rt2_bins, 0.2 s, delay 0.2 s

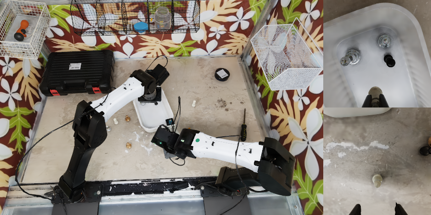R 156 -102 88, 33 6 -94, 21 -98 1, 39. L 396 -9 104, 32 0 -95, -4 -100 -1, 10. Camera -111 -48 899, 50 -1 -87, -4 -100 -1

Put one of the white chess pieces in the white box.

0 133 129 109 128 128 128 147 128 128 110 129 129 128 255
